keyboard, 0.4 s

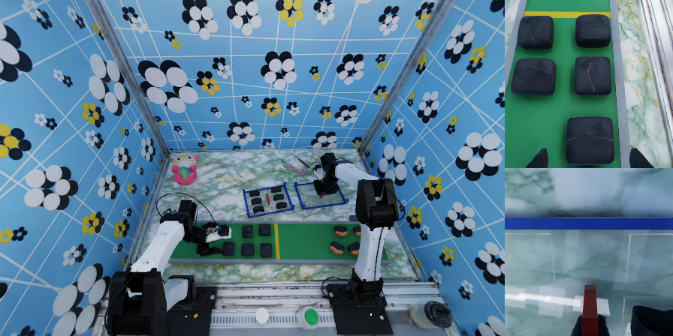R 331 870 552, -2 99 14, 99 0 14, 8. L -121 787 274, 71 71 -1, 0 -1 -100, 63. Camera 893, -1 77 63, 100 1 0

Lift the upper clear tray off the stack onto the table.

R> r1 x8 L> x1
